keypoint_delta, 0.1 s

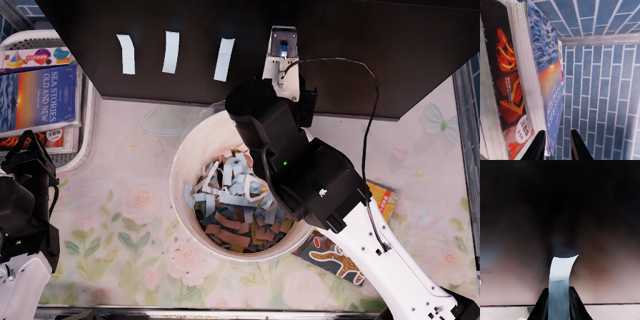R 56 544 280, 7 42 90, 100 -2 -7, 17. L -422 761 236, -26 28 92, -3 -96 28, 23. Camera 938, 0 97 25, 100 0 0

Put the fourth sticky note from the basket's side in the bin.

R500498493504500500495500500 L500500500500496501500504499
